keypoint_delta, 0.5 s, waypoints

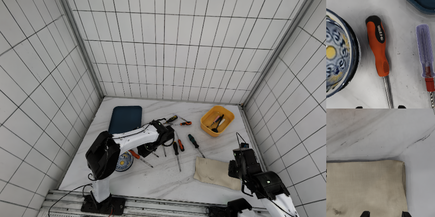R 358 687 256, 26 81 52, 95 -12 -28, 30. L -102 753 363, -45 88 13, 65 23 72, 32. Camera 857, 1 74 67, 100 -2 0

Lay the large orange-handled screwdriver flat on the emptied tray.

R572494526467495507478504511 L500497498494497505489492499
